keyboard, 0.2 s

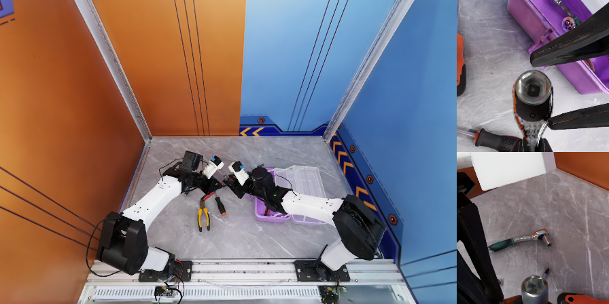R 0 696 440, -78 35 52, 58 7 81, 35. L -43 711 421, 68 70 23, 60 -35 -72, 11. Camera 880, 0 76 65, 100 0 0

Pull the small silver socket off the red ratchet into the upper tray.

R> a5 f2 w3 L> x11
